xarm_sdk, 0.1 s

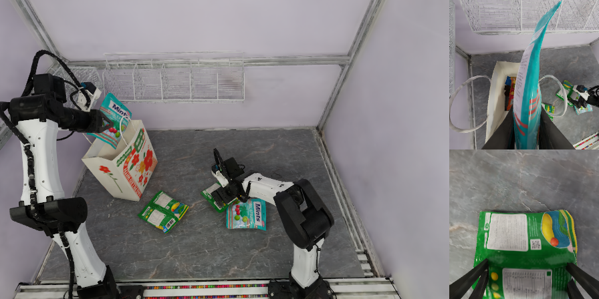R 358 -72 33, 34 27 -90, 62 -79 0, 97. L 446 321 351, 59 -28 -75, -23 -96 18, 28. Camera -112 -59 881, 64 -1 -77, -2 -100 0
right.set_servo_cartesian([358.2, -72.3, 33.0, -179.7, -25.8, 37.9])
right.set_gripper_position(843)
left.set_servo_cartesian([446.3, 321.1, 351.2, 166.5, -39.2, -4.6])
left.set_gripper_position(240)

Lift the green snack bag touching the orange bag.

right.set_servo_cartesian([365.5, -65.3, 19.3, -180.2, -27.1, 38.3])
right.set_gripper_position(850)
left.set_servo_cartesian([450.6, 315.4, 285.8, 166.1, -27.3, -6.4])
left.set_gripper_position(175)
